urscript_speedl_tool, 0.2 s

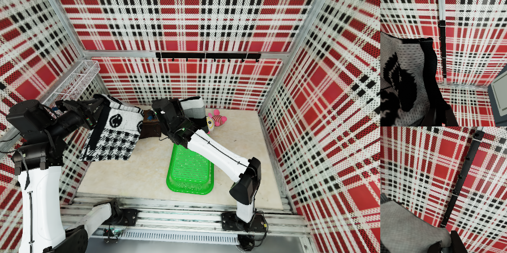R -62 451 499, 8 18 98, -26 -95 19, 9. L -324 365 399, 44 11 89, 3 -99 10, 9. Camera 862, 0 79 62, 100 0 0

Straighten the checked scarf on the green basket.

speedl(in_tool([0.002, 0.000, 0.000, -0.01, -0.01, 0.01]), a=5) # right
rq_move(255) # right
speedl(in_tool([0.000, 0.000, 0.000, 0.00, 0.00, 0.00]), a=5) # left
rq_move(255) # left
